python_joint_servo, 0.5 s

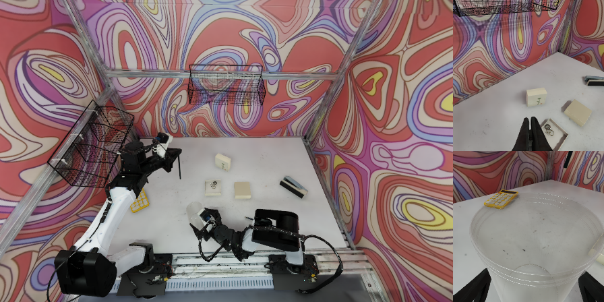R joints 78 112 30 67 27 6, 169 99 77, 63 74 -22, 76 -64 2, 91. L joints -5 65 58 -11 35 10, 355 182 319, 73 -63 -26, -65 -76 2, 5. Camera -142 -6 911, 65 -1 -76, 0 -100 2
right.servo_j([1.360, 1.958, 0.531, 1.174, 0.472, 0.103])
right.gripper.move(0.091)
left.servo_j([-0.088, 1.135, 1.005, -0.193, 0.618, 0.183])
left.gripper.move(0.005)

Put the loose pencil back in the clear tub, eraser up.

right.servo_j([1.392, 1.341, 0.393, 0.489, 0.444, 0.162])
left.gripper.move(0.001)
